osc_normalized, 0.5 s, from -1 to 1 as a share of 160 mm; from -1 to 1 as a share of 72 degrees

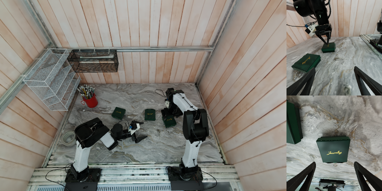R 344 -259 78, -7 -2 -100, 19 -98 0, 93. L 253 -62 79, 25 -96 -10, -97 -24 -9, 93. Camera -116 -65 913, 63 0 -78, -1 -100 -1

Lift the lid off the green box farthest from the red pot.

[-0.013, 0.011, -0.099, 0.004, 0.000, 0.001, -1.00, 0.000, 0.000, 0.000, 0.000, 0.000, 0.000, -1.00]
